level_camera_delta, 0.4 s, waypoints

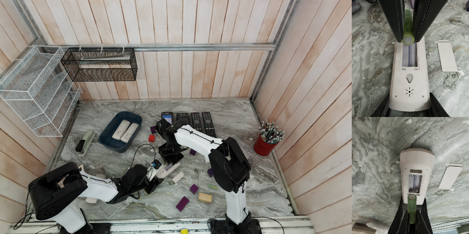R -47 814 405, -23 97 -9, 67 9 -73, 9. L -93 877 364, 59 63 51, 66 0 -75, 48. Camera 891, -1 77 64, 100 1 0

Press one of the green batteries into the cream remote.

R498524497497503496495 L500500499500501499493
